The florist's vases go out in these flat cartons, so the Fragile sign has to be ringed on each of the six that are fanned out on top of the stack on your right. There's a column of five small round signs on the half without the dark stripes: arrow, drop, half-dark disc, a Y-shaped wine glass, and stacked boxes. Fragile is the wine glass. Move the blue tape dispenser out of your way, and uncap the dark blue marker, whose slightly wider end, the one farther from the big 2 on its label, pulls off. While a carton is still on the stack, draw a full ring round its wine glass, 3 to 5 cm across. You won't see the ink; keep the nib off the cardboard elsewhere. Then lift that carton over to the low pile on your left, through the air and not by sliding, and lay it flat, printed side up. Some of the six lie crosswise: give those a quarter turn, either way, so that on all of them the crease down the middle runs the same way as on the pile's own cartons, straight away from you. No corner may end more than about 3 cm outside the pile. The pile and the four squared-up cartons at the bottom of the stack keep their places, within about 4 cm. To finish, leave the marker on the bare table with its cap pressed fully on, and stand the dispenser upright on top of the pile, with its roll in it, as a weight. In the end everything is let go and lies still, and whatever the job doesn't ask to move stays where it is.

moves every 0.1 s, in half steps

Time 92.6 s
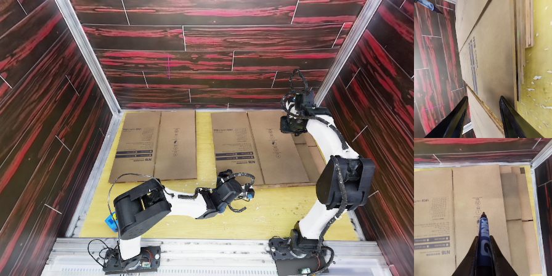C552 R585671398502585552600500497018 L520698352529548583491588453053

R484444422502488499490 L455430462514496475507
R481462415498488501490 L457428463517494472507
R478472412496486501490 L459428462516494470505
R475468411498484501490 L457430463516494470506
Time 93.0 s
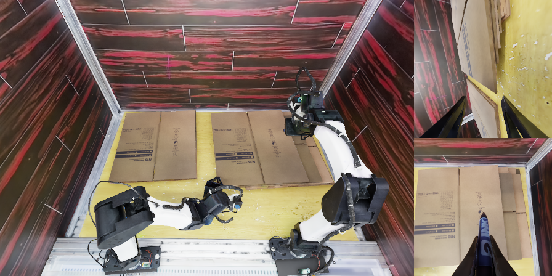C552 R584663387501584554600500499018 L507700343525548584486588454060

R473464412501484502490 L463414467519494462505
R475466415501484502490 L477390475523492450500
R474466413501484502490 L505386491522494446500
R474470413498484501490 L531392507520494447500
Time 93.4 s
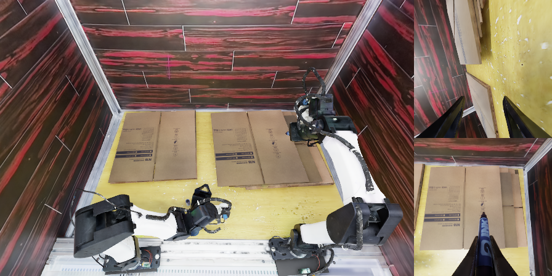C552 R582655376498583556600500504018 L496700337523546586484589456064

R474476418498484501490 L543398515516496448500
R477488438496486501490 L547402516514496449500
R476494445496486501490 L548402513514498449500
R476498451496486501490 L548402513514498449500
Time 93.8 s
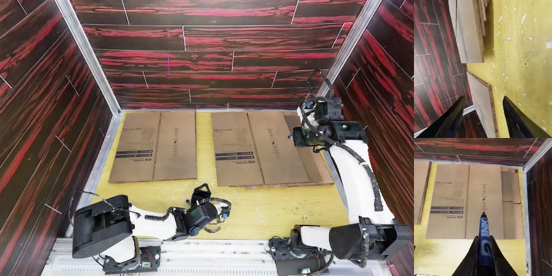C552 R581650367497582557600499506018 L496699337523545586487589457064

R475494454496486501490 L546408514513498452500
R477492458499486503490 L542422513512498459500
R479494463499488503490 L532444511510500470500
R478492468501488502490 L520468507508500482500
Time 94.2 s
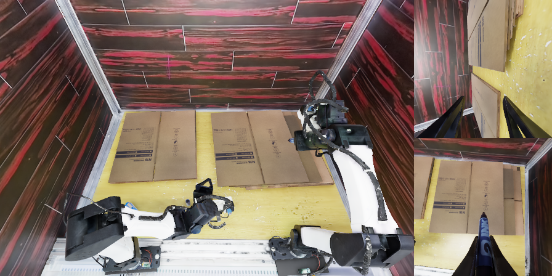C552 R580649363495583556600500509018 L501690339528537589502592461064

R480490471501490502490 L510482504504500490500
R480490471503490501490 L507490501502500495500
R481488473503490501490 L503496501
R482488477503490503490
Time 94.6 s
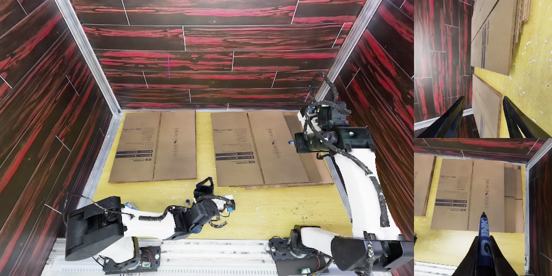C552 R579648360495583555600500510018 L502688339530534589505593463064

R484490483503490501490
R484492487503490501490
R486492491505492502490
R486490493505492502490
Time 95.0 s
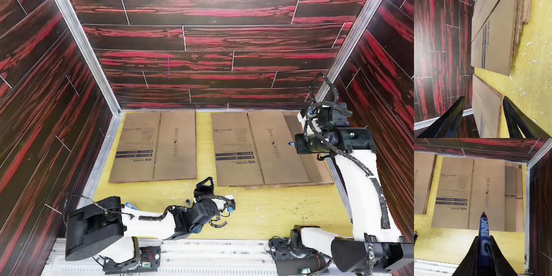C552 R579648359494584555599500511018 L502688339530534589506593463064

R486490493505492502490
R487492494504492500490
R490498497
R496500500
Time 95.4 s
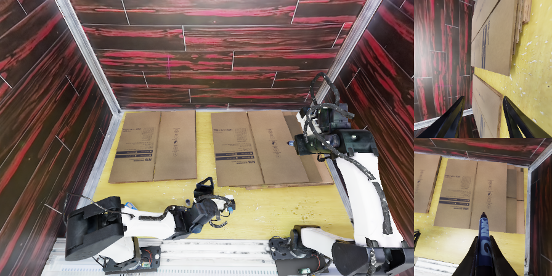C552 R577647358492582556599500514018 L502688339530534589506593463064

hold
hold
hold
hold
hold
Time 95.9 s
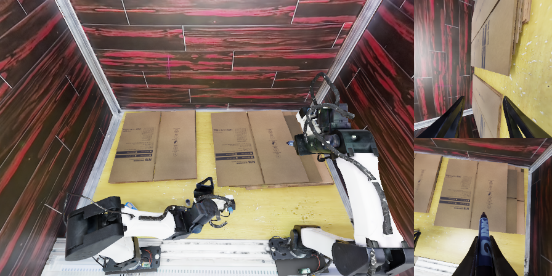C552 R577646358492582556599500515018 L502688339530534589505593463064

hold
hold
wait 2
L510516509514490497500
L519532520526480494500
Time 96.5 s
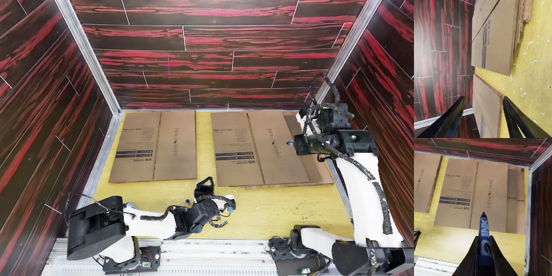C552 R577647358492582556599500515018 L502689340528532590505593465064

L524560523529478502500
L523564521524482506500
L523540519522486500500
L522516523516492496500
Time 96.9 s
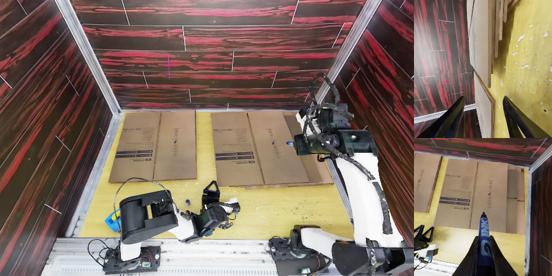C552 R577647358492582556599500515018 L506702343519526595499596474064

L519510525507498497500
L514504529
L511506534
L510512535
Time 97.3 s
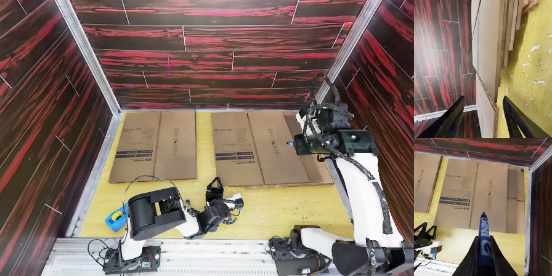C552 R577647358492582556599500515018 L509701347518523596501597477064

L511518534
L512522530498502505500
L510524530496502506500
L504498522498502505500
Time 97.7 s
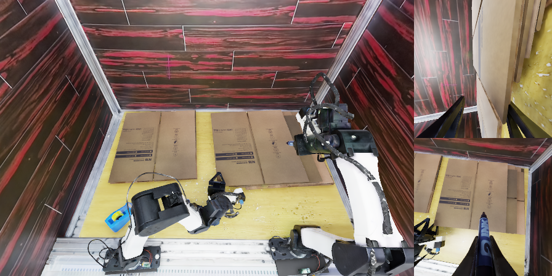C552 R577647358492582556599500515018 L511700353517522596502597477064

L501474513500500504500
L499468503509500501480
L502458499517500493480
L500466496523500493469
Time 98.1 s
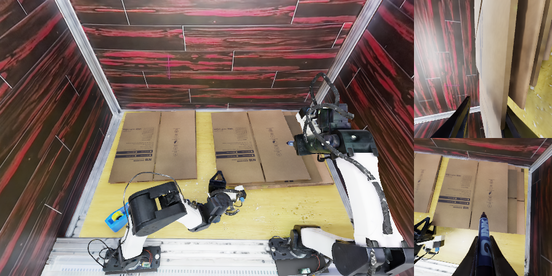C552 R577647358492582556599500515018 L512696354518519597501598480040

L495474493525498492479
L490494491521498498472
L490510485519500503482
L488520486509500507486
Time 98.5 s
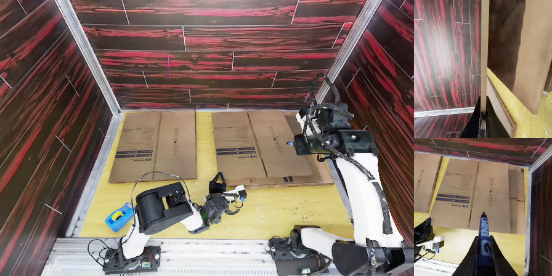C552 R577647358492582556599500515018 L512694354518510598500599490005

L488528487502500510494
L487488490499502507495
L486454491497504508495
L454434499496506506495
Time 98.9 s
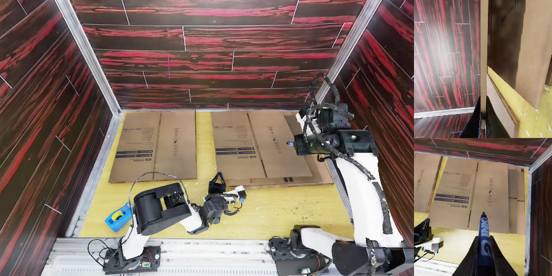C552 R577647358492582556599500515018 L511691353518510598496599490005

L428426507496508501495
L415444514497508497495
L411460520496506495495
L424470515498508494495
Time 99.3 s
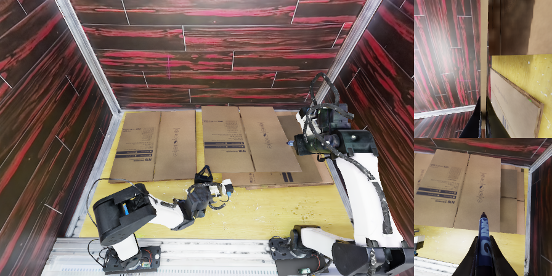C552 R577647358492582556599500515018 L496682356518513598494599488005

L430476508498512494495
L432474508497514493495
L432470508499514492495
L431470506498512490495
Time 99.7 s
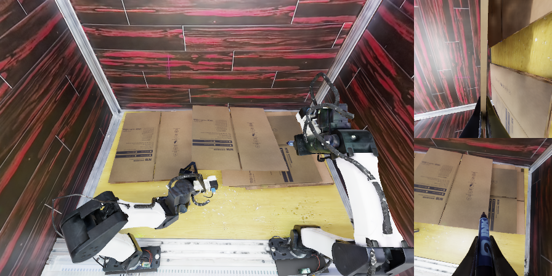C552 R577647358492582556599500515018 L483679359519517597492598485005

L431474504498514490495
L435480500498514490495
L436486497499516492495
L438488495498518490495
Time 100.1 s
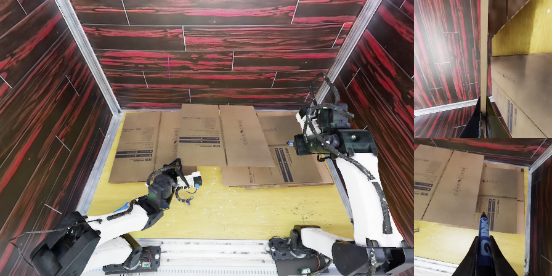C552 R577647358492582556599500515018 L468676360520519596493598482005

L441488493500518489495
L442484491502520488495
L445480492504522490495
L447482491506522489495
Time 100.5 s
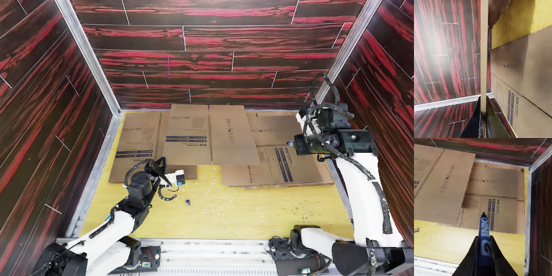C552 R577647358492582556599500515018 L453674361520519596496598481005

L449480492507522491495
L451482491508522493495
L450480494510522494495
L475480493510522494495
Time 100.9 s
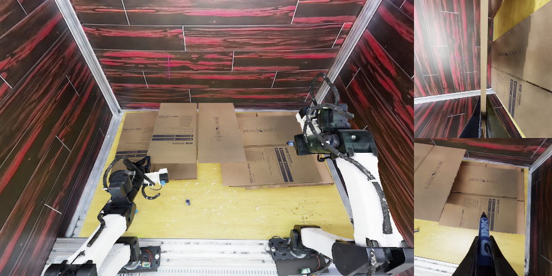C552 R577647358492582556599500515018 L438673362520519596498598481005

L478480494511522496495
L470480499512520497495
L451478502512518497495
L457470506513512499495
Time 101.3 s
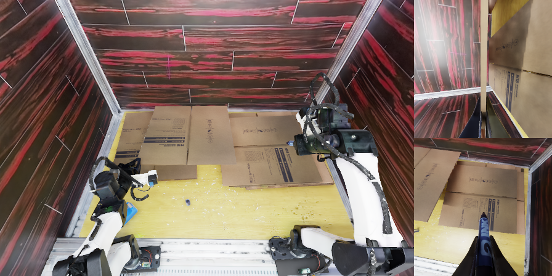C552 R577647358492582556599500515018 L428676361521521595500598478005

L460458507517514500495
L456454509518516501495
L444462510515516500495
L454468508514512503495
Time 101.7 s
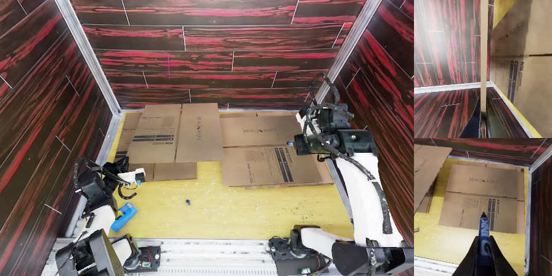C552 R577647358492582556599500515018 L416675362520520596501598479005

L457470504512514504495
L453472501512512502495
L441478502509510501495
L449482501506508500495
